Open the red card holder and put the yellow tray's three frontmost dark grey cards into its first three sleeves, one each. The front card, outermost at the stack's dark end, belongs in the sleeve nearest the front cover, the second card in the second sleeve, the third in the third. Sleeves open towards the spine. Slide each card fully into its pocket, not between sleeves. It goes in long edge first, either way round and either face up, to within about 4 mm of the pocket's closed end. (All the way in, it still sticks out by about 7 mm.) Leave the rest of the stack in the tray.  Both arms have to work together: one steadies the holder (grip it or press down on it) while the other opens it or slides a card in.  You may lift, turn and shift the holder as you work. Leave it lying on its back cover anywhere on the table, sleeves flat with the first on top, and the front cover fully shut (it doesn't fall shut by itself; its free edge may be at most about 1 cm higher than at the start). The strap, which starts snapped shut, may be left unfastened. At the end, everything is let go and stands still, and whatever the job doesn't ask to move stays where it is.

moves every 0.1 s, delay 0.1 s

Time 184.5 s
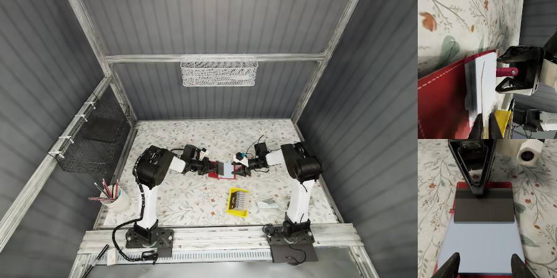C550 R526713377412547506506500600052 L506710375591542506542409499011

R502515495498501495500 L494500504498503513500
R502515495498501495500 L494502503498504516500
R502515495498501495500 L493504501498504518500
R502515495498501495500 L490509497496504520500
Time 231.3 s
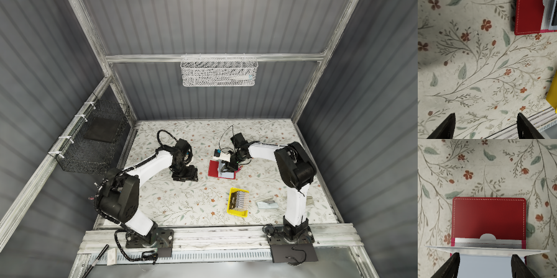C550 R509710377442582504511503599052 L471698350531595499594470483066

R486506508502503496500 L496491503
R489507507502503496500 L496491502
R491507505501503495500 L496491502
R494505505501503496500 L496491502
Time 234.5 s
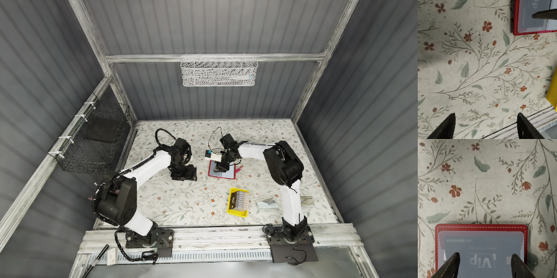C550 R502715380448585506513501599052 L470696350530595501594470482066

hold
R503494499500500501500
R506488498500500503500
R512481497500500505500
R516473496501500507500
R522469496502500511500 L514501495501500502500
R525469497504499514500 L528502489501500504500
R526472497505498516500 L539503485502499506500
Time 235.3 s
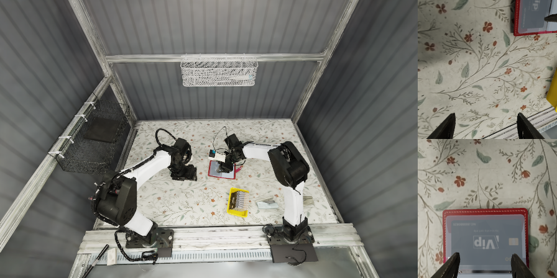C550 R510711378443582507517504598052 L475695348528596502594473480066

R528474496506496518500 L542503484502498507500
R530474495507496519500 L540505487502495508500
R532473495507495520500 L538508488502494509500
R532475495508495519500 L537509488502494509506
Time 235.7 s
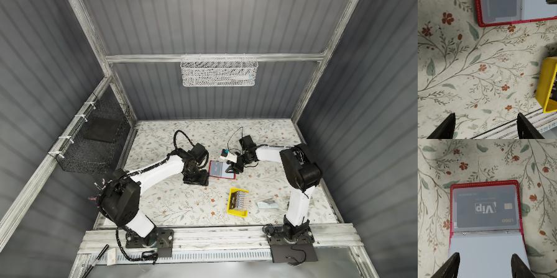C550 R522710376434575508519506598052 L488695343523597503595478477066

R532478495509494519500 L537509487503494509506
R532481492508494518500 L537508487503494509500
R519482493508494514500 L536508486503494510500
R506481494507494511500 L535509485502494510500
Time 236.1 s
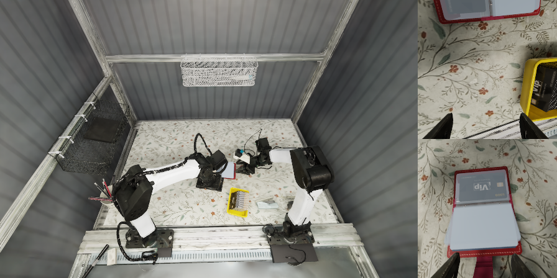C550 R535709376424564511520506598052 L505696338517598507596485477072

R496481495507494508500 L530510485502495511500
R494482495506494506500 L517510488501495510500
R495484495504495505500 L511509490501495510500
R496485495504496504500 L507509490501496509500
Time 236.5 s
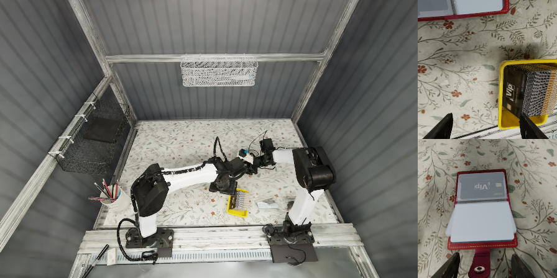C550 R534708376422562511517504598052 L514697335512599509597490478072

R496486495503497504500 L509509491501497509500
R497486495503497504500 L508510489501498508500
R497486496503497504500 L505510491501498508500
R497486495503497504500 L502509492501498508500
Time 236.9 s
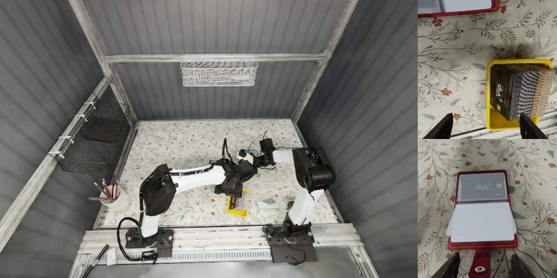C550 R534708376422562511517504599052 L519697333509599511598493479072

R497486495503497504500 L501509493500498508500
R497486495503497504500 L501509493500498507500
R497486495503497504500 L500510493500498507500
R497486495503497504500 L500510493500499507500
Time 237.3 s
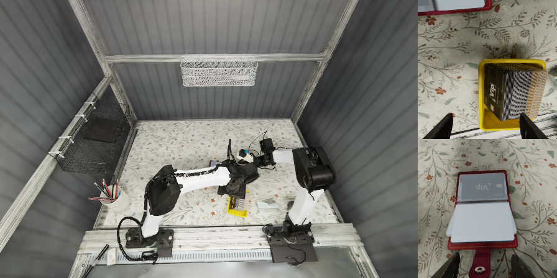C550 R534707376422562511516503599052 L522697333508599512598495480072

R497488496502498503500 L498509494500499507500
R498493497 L496509495500499507500
R499499497 L493509495500499506500
R500501497 L493509496500499506500
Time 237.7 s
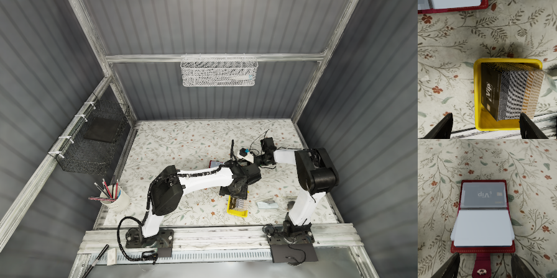C550 R533704376420559512515500599052 L523697332506599512598496481072

R500502497 L493510496500500506500
R500502497 L493510495500500506500
R500502497 L494510495500500506500
R500502497 L494510496500500506500
R500501497 L494510496500500506500
R500501498 L494509496500500506500
L494509496500500505500
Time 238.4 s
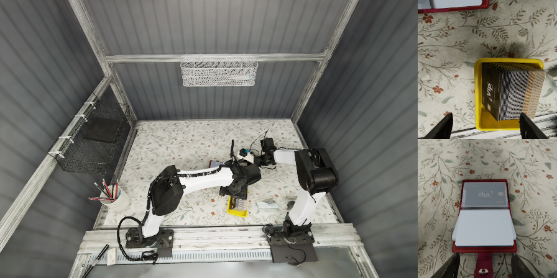C550 R533704375420559511515501599052 L523697332506599512598496481072

L494509496501500505500
L494509496501500505500
L494509496500500505500
L494509495500500505500
L494509495500500505500
L494509495500500505500
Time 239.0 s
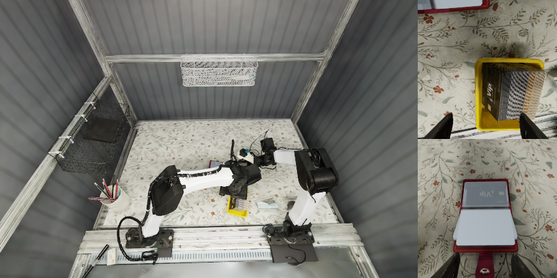C550 R533704375420559511515502599052 L523697332506599512598497481072

L494509496500500505500
L494509496500500505500
L494509496500500505500
L494509496500500505500
L494509496500500505500
L494509496500499505500
L494509497500499505500
L494509497500500505500
L494509497499500505500
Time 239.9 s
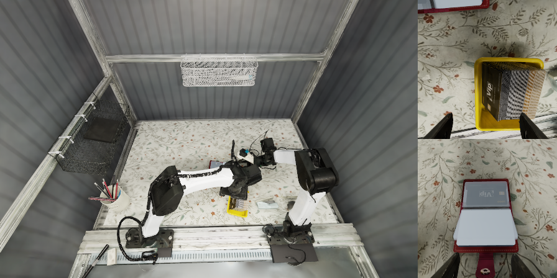C550 R533704375420559511515502599052 L523697332505599512598497481072

L494509497499500505500
L494509497499500504500
L495508497500500504500
L495507497500500504500
L495507497500500504500
R492504501500499503500 L499510496498501497495
R484507501501499505500 L504512495496501490495
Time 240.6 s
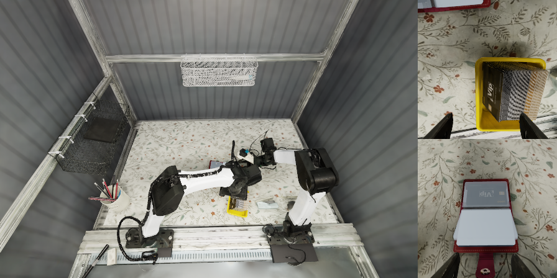C550 R533704375420559511514501599052 L523698332505599512598498481070

R478511502501499507500 L508513494495502483490
R477517501500501508500 L515504494495503476490
R485519503499502506500 L521496499495503471490
R493517504499502504500 L524494500495503470490
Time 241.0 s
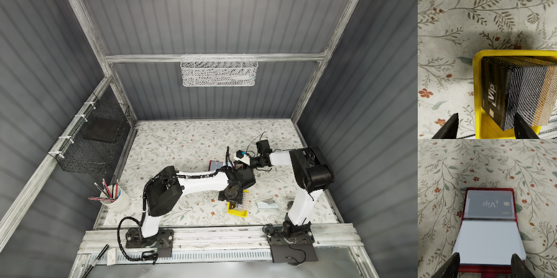C550 R526708374416553509512501599052 L522704329521598506596480481054

R498515506500502503500 L523496500497503477490
R501515504 L520498499498503484490
R502518502 L517498498500503489490
R503518501 L512499498500502493490
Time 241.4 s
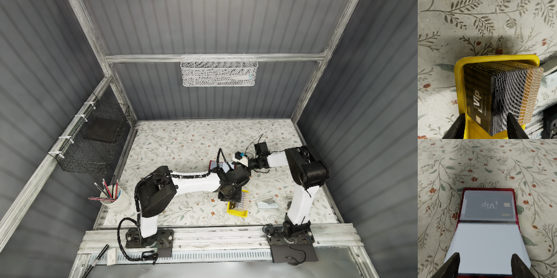C550 R525710375415552510512500599052 L526705330534594505593468481041

R503515500 L506501498500502495490
R504514500 L504503497499502497490
R504513500 L503505497499502497493
R505515500 L503505496499502498500
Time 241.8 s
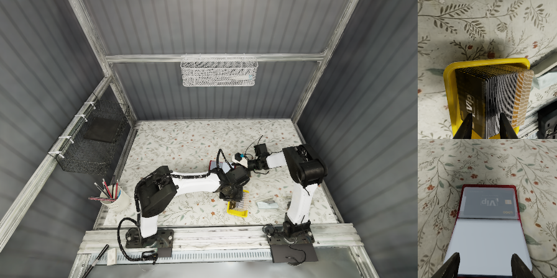C550 R525712375415551510511500599052 L527705330536593505592466480027

R505515499 L502505496
R506515499 L501504496
R507514499 L501504497
R507514499 L501505496
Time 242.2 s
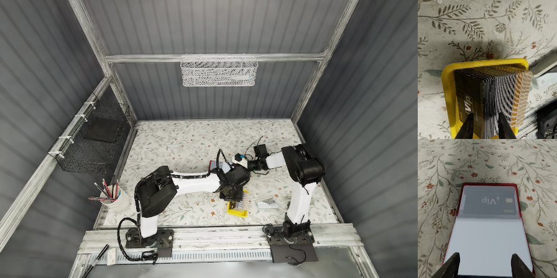C550 R525713375414550509511500599052 L528705330536593505592465480027

R506514499498502498500 L501505496
R506514499498502498500 L501504496
R506514499498502498500 L501504496
R506514499498503498500 L501505496
R506514499498503498500 L501504496
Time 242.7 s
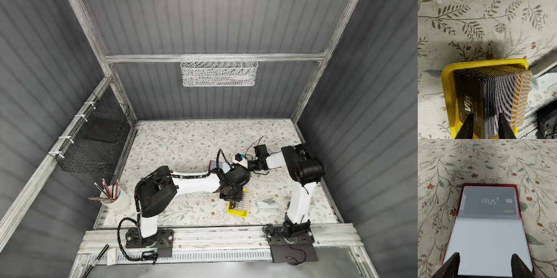C550 R525713375414549510511500599052 L528705330536593505592465480027

R506514498498503497500 L501504496
R506514499497502497500 L501505496
R507514499497502497500 L501505496
R507514499497503497500 L501505496
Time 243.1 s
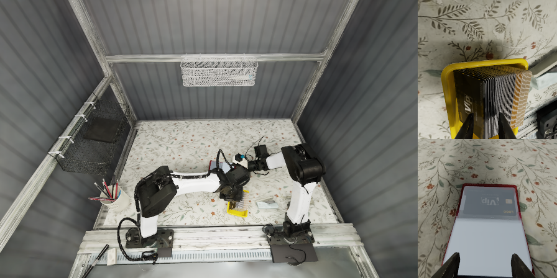C550 R525713375413549510511499599052 L528705330536593505592465480027

R507514499497503497500 L501505496
R507514499497503497500 L501504496
R506514498497503497500 L500504497
R507514499497503497500 L500503498
R507514499497503497500 L500503498
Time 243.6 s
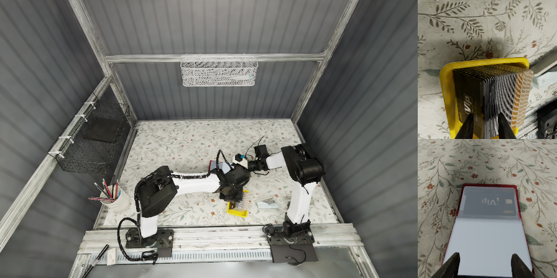C550 R525713375413549510511499599052 L528705330537593504591465480027

R507514499497503497500 L500502498
R506514499497503497500 L500502498
R507514499497503497500 L500502499
R507514499497503497500 L500502499
R506514499497502497500 L500502499
R507514499497503497500 L500502498
R507514499497503497500 L500502498
R506514499497503497500 L500502498
R506514499497503497500
R507514498497503497500
R507514499497503497500 L502501499
R506514499497502497500 L504502499
R507514498497503497500 L505502499
R507514499497503497500 L506502499
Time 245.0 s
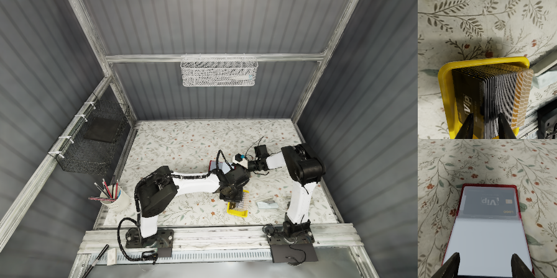C550 R525713375413549510511499599052 L528706329537593504591465480027

R507514499496503497500 L508501499
R506514498497503497500 L510499499
R507514499497503497500 L511497499501499500500
R507514499497503497500 L510496499501499502500
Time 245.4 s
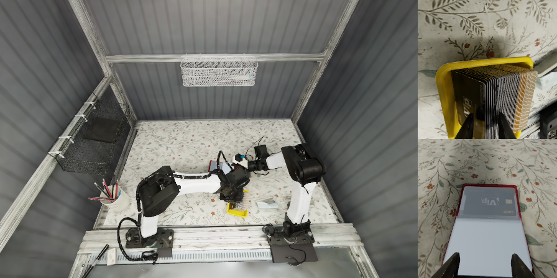C550 R525713375413549510511499599052 L529707329536593503591465479027

R507514499497503497500 L508495500501499503500
R507514499497503497500 L506495500501499504500
R507514499497503497500 L505496500501499505500
R507514499497503497500 L504496500502499506500
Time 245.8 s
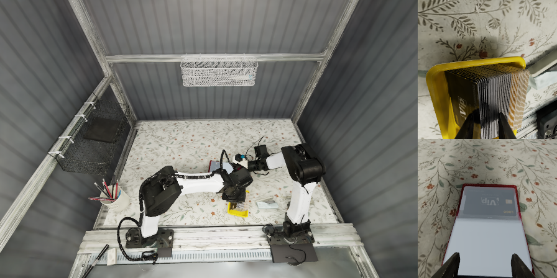C550 R525713375413549510511499599052 L531706329534594504592468478027

R506514499497503497500 L503497500502498506500
R506514499497503497500 L503497500502498506500
R506514499497503496500 L502498500502498505500
R506514499496503496500 L501499500501498503500
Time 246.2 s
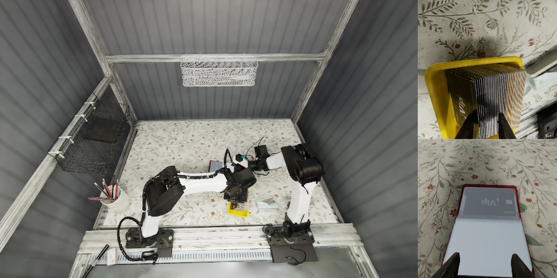C550 R525713375413548510511499599052 L531705329530595505593472478027

R506514499496503496500
R506514499496503496500
R506514499496503495500
R506514499497503495500
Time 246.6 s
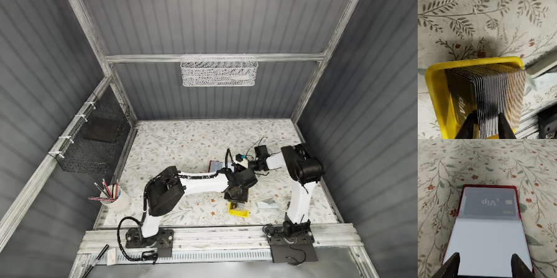C550 R525713375413547510511499599052 L531705329529595505594472478027

R506513499497503495500
R506514498496503495500
R506513499496503495500
R506514499496503495500
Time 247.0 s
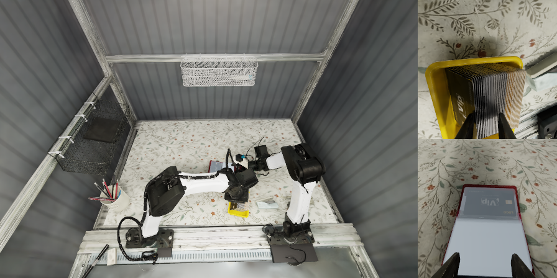C550 R525713375413547510511499599052 L531705328528596505594473479027

R506514499497503495500
R506514499497503495500
R506514499496503495500
R506514499496503495500
R506514499496503495500
R506513499496503495500
R506514499496503495500
R506513499496503495500
R506513499496503495500
R506513499497503495500
R506513499497503495500
R506513499496503495500
R506513499496503495500
R506513499496503495500
R506513499497503495500
R506513499497503495500 L497500501499500495500
R506513498497502496500 L493501502498500491500
R506513498497502496500 L492502501497501489500
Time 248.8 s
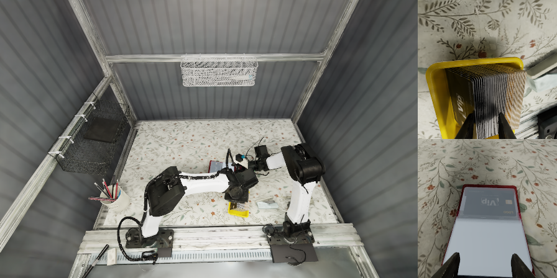C550 R525713375412547510511499599052 L530707328530595505594472480027

R506513498497502496500 L496496502497501487500
R505513498497502495500 L498496501498501487500
R505513498497502495500 L498497501498501488500
R505513498497503495500 L500496500499502491500
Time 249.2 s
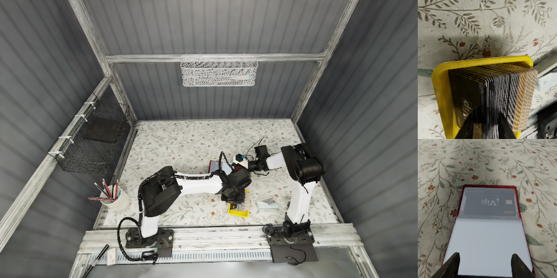C550 R525713375412547510511499599052 L529707328539592504591463481027

R505512498497502495500 L502496500499502494500
R505512498497502495500 L504496500499502496500
R505512498497502495500 L505496500500501496500
R505512499497502495500 L506496499500501496500
R505512499497502496500 L508496499500501496500
R505512499497502496500 L508495500500501498500
R505512499497502495500 L508494501501501500500
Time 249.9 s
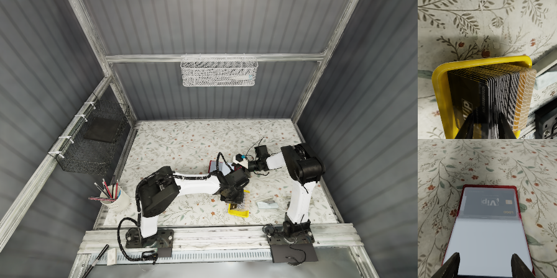C550 R525713375412547510511499599052 L530707329540592503590461481027

R505512499497502495500 L508494500501501502500
R505512499497502495500 L506495498501501504500
R505512499497502495500 L504497497501501506500
R505512499498502495500 L502498498501500507500
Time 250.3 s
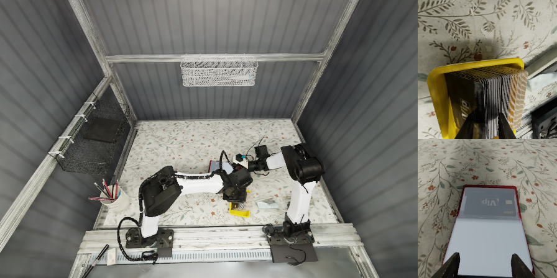C550 R525713375412547510511500599052 L532706329537593504591464480027

R505512499498502495500 L501498498501500507500
R505512499498502495500 L499498498501500507500
R505512499497502495500 L498499498500500505500
R505512498497502495500 L497500498500500503500
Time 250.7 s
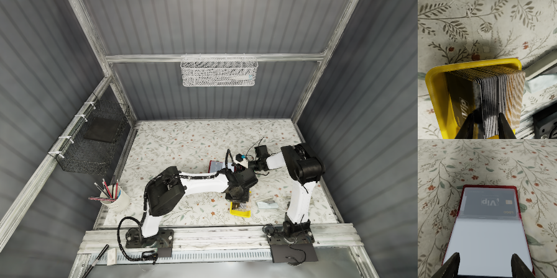C550 R525713375412547510511500599052 L534705329531595506593471479027

R505512499497502495500 L497501498
R505512499498502495500 L497501498
R505512499498502495500 L497501499
R505512499498502495500 L497501499
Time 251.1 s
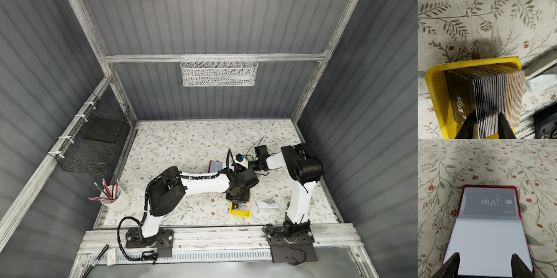C550 R525713375412547510511500599052 L533705329530595506593471479027

R505512499497502495500 L497501499
R505512498497502495500 L497501499
R505512499497502495500 L497501499
R505512499498502495500 L497501499
R505512499498502495500 L498501499
R505512499498502495500 L498500499
R505512499497502495500
R505512498497502495500
R505512499497502495500
